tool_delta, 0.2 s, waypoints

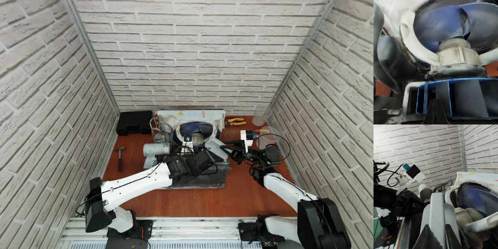R 171 566 373, -95 -14 28, 24 22 94, 16. L 9 617 361, -2 59 81, 100 2 1, 0. Camera 861, 1 75 66, 100 -2 0

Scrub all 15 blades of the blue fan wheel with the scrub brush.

R503499501503499499484 L510499502503507498500
